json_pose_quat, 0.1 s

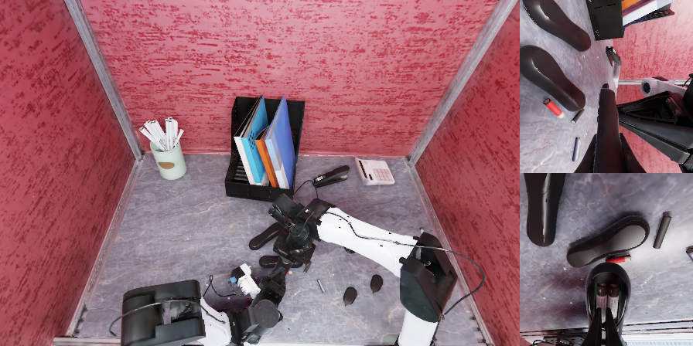R 240 -10 109, -2 19 -98, -47 -87 -16, 3. L 200 9 101, 86 -46 -23, 15 -20 97, 20. Camera -111 81 910, 65 -1 -76, -1 -100 1
{"right": {"position": [0.240, -0.010, 0.109], "rotation": [0.091, -0.966, 0.241, 0.032], "gripper": 0.003}, "left": {"position": [0.200, 0.009, 0.101], "rotation": [0.516, 0.694, 0.366, 0.345], "gripper": 0.020}}

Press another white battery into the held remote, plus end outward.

{"right": {"position": [0.240, -0.011, 0.093], "rotation": [0.116, -0.962, 0.243, 0.033]}, "left": {"position": [0.204, 0.003, 0.129], "rotation": [0.561, 0.649, 0.387, 0.339], "gripper": 0.000}}
